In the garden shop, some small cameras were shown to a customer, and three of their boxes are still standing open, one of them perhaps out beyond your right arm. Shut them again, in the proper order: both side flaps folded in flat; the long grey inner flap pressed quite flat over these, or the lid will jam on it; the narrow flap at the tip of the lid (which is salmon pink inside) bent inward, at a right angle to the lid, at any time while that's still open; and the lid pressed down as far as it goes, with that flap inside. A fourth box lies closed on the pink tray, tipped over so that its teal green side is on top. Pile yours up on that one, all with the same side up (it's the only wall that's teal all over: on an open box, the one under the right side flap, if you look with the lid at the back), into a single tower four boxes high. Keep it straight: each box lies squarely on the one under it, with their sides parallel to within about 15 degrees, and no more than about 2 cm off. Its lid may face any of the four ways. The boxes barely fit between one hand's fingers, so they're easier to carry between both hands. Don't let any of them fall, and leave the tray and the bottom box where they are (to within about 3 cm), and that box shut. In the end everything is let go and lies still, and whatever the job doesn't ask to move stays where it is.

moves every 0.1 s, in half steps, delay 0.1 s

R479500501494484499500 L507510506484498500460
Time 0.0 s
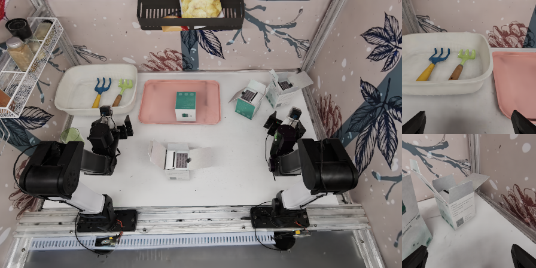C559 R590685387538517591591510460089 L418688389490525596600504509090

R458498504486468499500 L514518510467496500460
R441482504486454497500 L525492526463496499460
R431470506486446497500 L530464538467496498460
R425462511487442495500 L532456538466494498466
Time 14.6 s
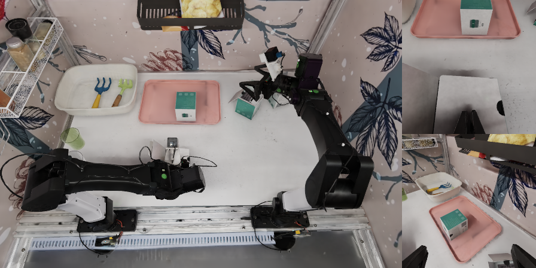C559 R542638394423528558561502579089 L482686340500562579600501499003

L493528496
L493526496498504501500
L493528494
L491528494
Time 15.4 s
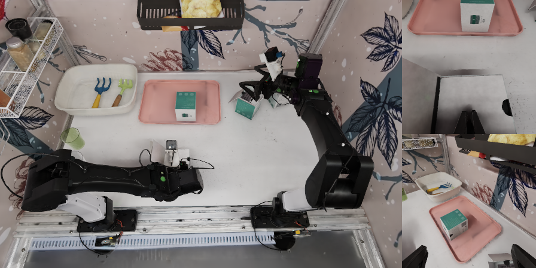C559 R542638394423528558561502579089 L481689341501561579600500499003

L495516495497504503500
L493516494
L493516494
L493516494495502505500
L496514493495502505500
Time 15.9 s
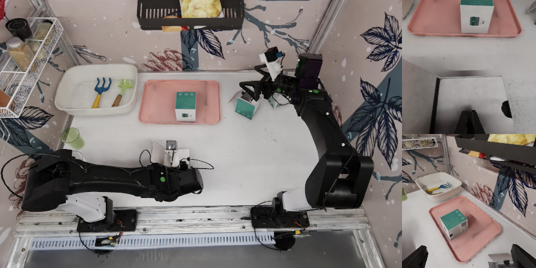C559 R542638394423528558561502579089 L481689341502560580600499499003

L496514493495502505500
L496514493495502505500
L481486485483504512500
L466458478471508520500
L463430475455508516500
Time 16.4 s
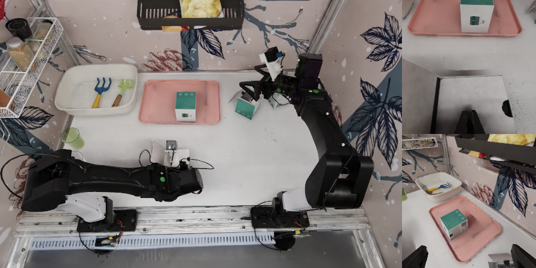C559 R542638394423528558561502579089 L480689340501563578600501498003

L468404480452506505500
L475386486450504494500
L471384483448506494500
L467386484447510491500
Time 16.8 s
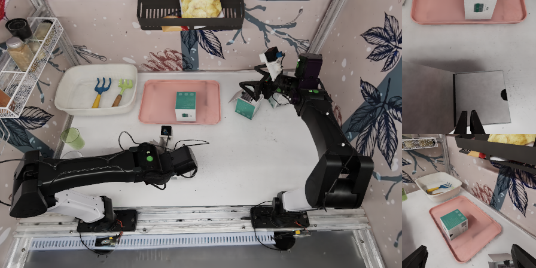C559 R542638394423528558561502579089 L477676339502580560600500497003

L462384485445512489500
L447408491448514485500
L435432497451518482500
L431480506459514484500
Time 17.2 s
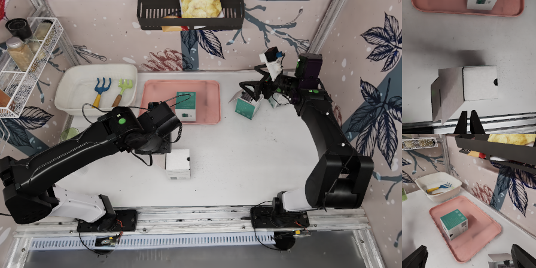C559 R542638394423528558561502579089 L470660341509593537600491498003

L437500514467512482500
L460500513480512481500
L480524516493508486500
L496546518504504491500
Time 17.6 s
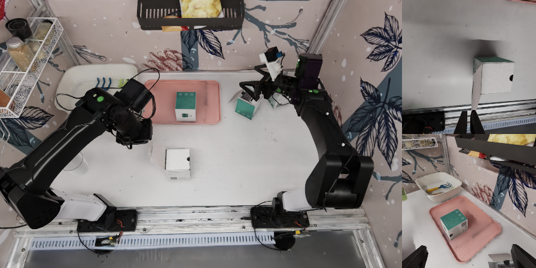C559 R542638394423528558561502579089 L458662344514597518599485503003

L504542519510500492500
L505540522514496493500
L505540524516492494500
L502534519514492495500
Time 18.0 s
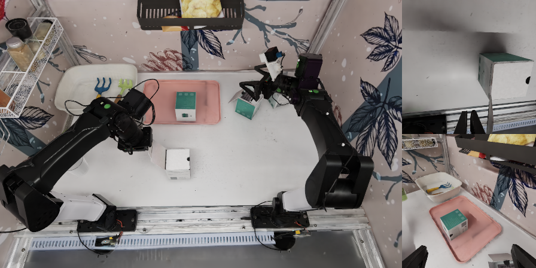C559 R542638394423528558561502579089 L457673343514598512599485503003

L531504518511492496500
L561474519511490496500
L585460522511492496500
L592454528514490495500
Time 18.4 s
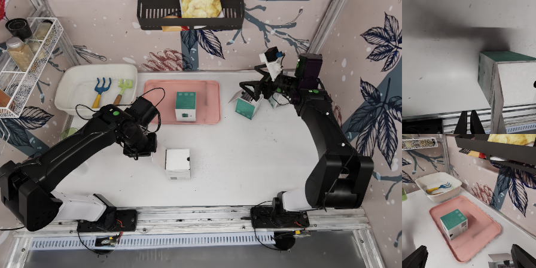C559 R542638394423528558561502579089 L462678341514599510599486503003

L563460529514486495500
L563472528514486495500
L570482527513488497500
L567486528515490497500
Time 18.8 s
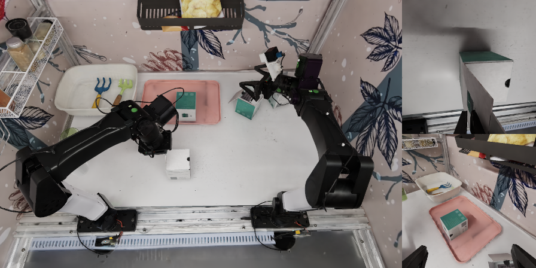C559 R542638394423528558561502579089 L473676342514598511599486503003

L578486527514492495500
L582486528514492495500
L565480528514492495500
L566478526514494495500
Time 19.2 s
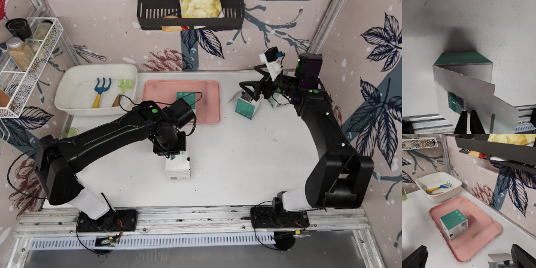C559 R542638394423528558561502579089 L484679342513599510599487502003

L560472525514492495500
L562470525514494495500
L555474519511494496500
L543478518511494498500
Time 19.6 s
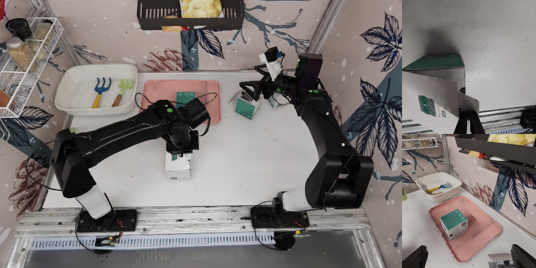C559 R542638394423528558561502579089 L494678343514598512599486502003

L535478519511494498500
L528478519511494496500
L524478518511494496500
L524476518511494496500
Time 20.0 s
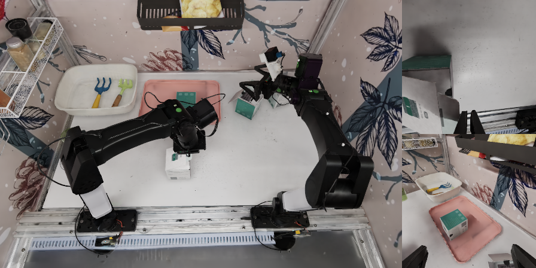C559 R542638394423528558561502579089 L498678344514598512599486502003

L528476519511496496500
L529478517511496498500
L521480517511496498500
L515480516511494498500
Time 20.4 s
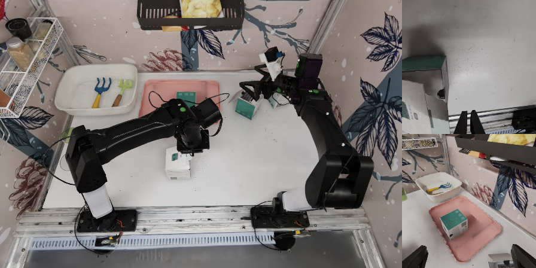C559 R542638394423528558561502579089 L501678344514598512599485501003

L508480516511494498500
L508478516511494496500
L510478517511494496500
L510478517511494496500
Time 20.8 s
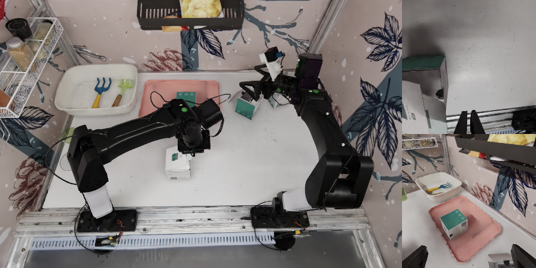C559 R542638394423528558561502579089 L502678344514598512599486502003

L509480514509496498500
L504490511
L501498506
L498504501
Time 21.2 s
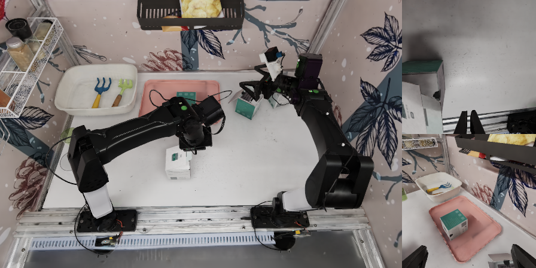C559 R542638394423528558561502579089 L503675346515597517599484503003

hold
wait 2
L505514503501502496500
L508528508501504494500
L502544507501504496500
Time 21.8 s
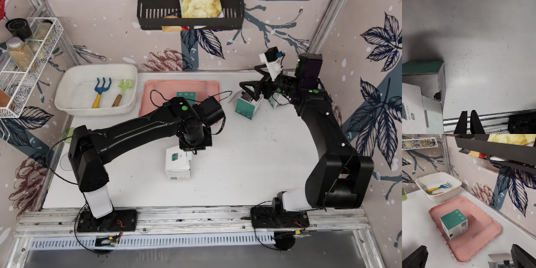C559 R542638394423528558561502579089 L503676346514597517599485503003

L500550502501506496500
L489538502501506496500
L481524502501504496500
L477510503501504494500
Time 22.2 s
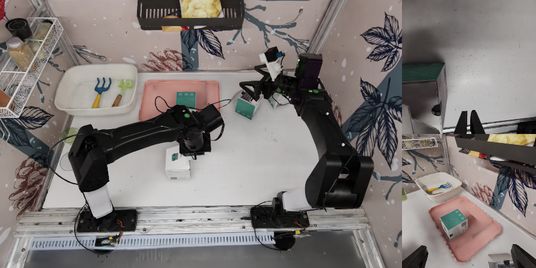C559 R542638394423528558561502579089 L501685346512598516599487502003

L475500502502504492500
L473498500502504490500
L472500497502504492500
L472504495499504494500
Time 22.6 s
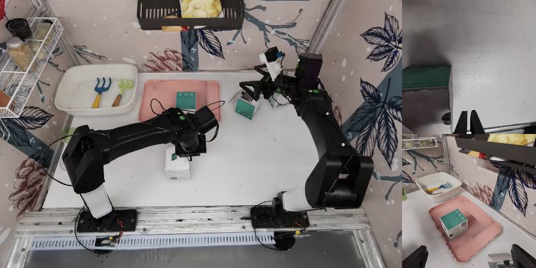C559 R542638394423528558561502579089 L497688346512598516599487503003

L474504496499504494500
L479500495499504496500
L479498493499504498500
L488482489495502503500
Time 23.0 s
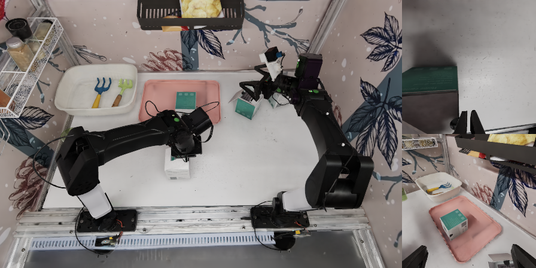C559 R542638394423528558561502579089 L495689346514598517599486503003

L498468483495502505500
L501430488495504503500
L501406494498504500500
L487428495
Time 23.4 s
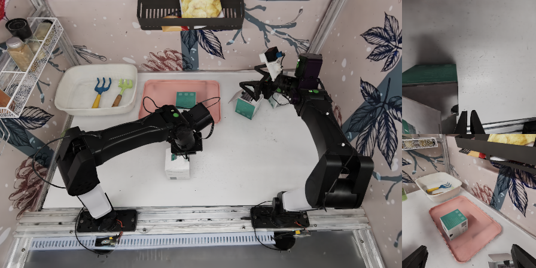C559 R542638394423528558561502579089 L496682347514598517599485503003

L472460489
L460488486495504505500
L465488490
L469484493
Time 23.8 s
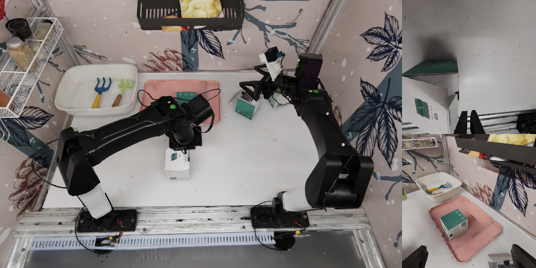C559 R542638394423528558561502579089 L494675347513598516599487503003

L473482493
L473484492499504496500
L473486492
L480490491
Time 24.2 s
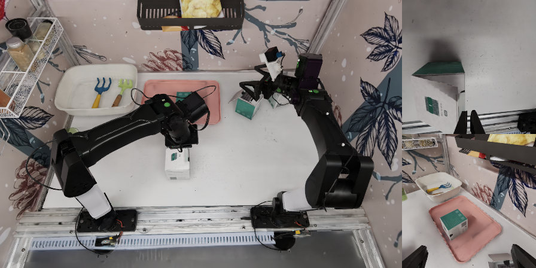C559 R542638394423528558561502579089 L491673347513598517599486503003

L486492490
L490494489499504496500
L490496489
L492494490
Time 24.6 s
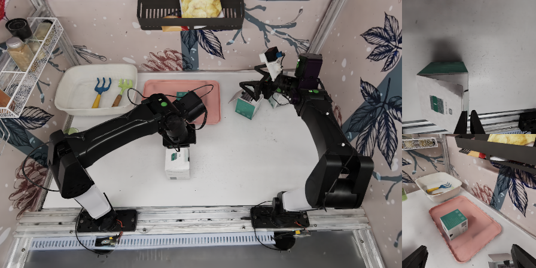C559 R542638394423528558561502579089 L490673347513598517599486503003

L492494490
L496494493
L497496497
hold
